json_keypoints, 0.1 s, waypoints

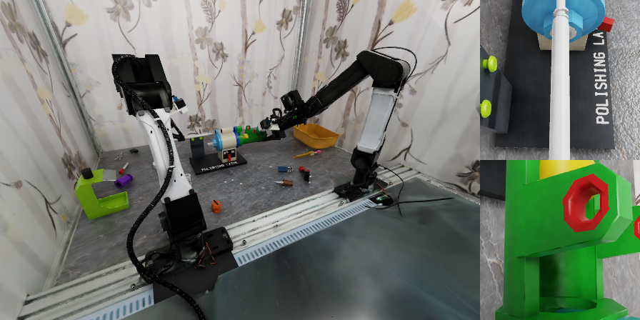R 388 -124 106, 63 52 -57, 68 -2 73, 56. L 399 241 153, 0 -71 -71, -100 -1 1, 20. Camera -328 326 430, 80 -37 -48, -42 -91 0
{"right": {"points": [312.6, -186.4, 175.1, 362.1, -122.9, 78.3, 414.1, -124.2, 134.0]}, "left": {"points": [399.5, 326.1, 237.5, 379.4, 241.0, 152.9, 419.2, 241.3, 152.6]}}

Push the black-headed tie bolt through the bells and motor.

{"right": {"points": [307.7, -174.7, 180.4, 367.7, -103.2, 102.9, 391.1, -103.0, 129.2]}, "left": {"points": [397.6, 324.9, 242.1, 388.1, 240.2, 157.0, 408.1, 240.3, 157.1]}}
